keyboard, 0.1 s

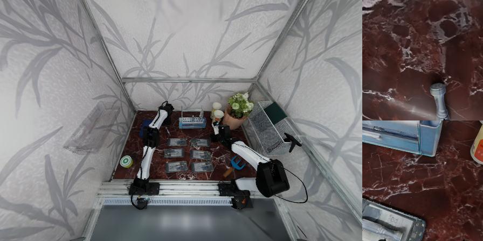R 258 761 473, -19 71 68, 96 0 26, 59. L -153 825 618, -19 97 16, 95 14 27, 30. Camera 895, 0 77 63, 100 0 0

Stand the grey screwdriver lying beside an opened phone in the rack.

L> d2 r1 s2 k2 q3 l4
